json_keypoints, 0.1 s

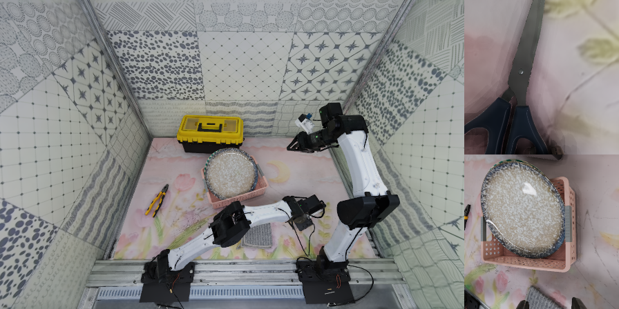R 387 -189 307, 30 57 -77, 26 -82 -51, 30. L 204 -273 14, 19 -44 -88, -93 -36 -2, 9. Camera -117 60 882, 63 -1 -77, -1 -100 1
{"right": {"points": [350.9, -257.2, 398.6, 380.0, -168.4, 319.3, 393.1, -209.5, 293.9]}, "left": {"points": [180.8, -220.0, 119.3, 190.3, -278.5, 14.0, 217.4, -267.9, 14.6]}}

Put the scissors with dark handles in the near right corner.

{"right": {"points": [351.1, -257.3, 398.6, 380.1, -168.5, 319.2, 393.0, -209.3, 293.9]}, "left": {"points": [183.4, -236.9, 120.1, 200.0, -307.4, 23.9, 218.6, -300.1, 23.9]}}
